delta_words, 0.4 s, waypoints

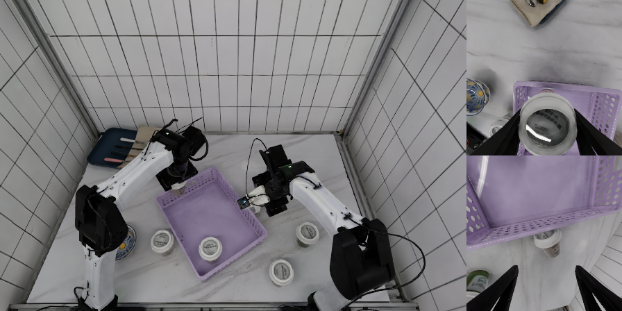R 95 761 448, -26 93 27, -39 -35 85, 85. L -196 736 500, -23 95 22, 79 5 61, 71. Camera 889, 0 77 64, 100 0 0

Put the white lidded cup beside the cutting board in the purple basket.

R right 4 down 14 away 10 tipaway 4 ccw 17 tipleft 3 open 1 L right 12 up 18 near 34 tipaway 2 ccw 7 close 6
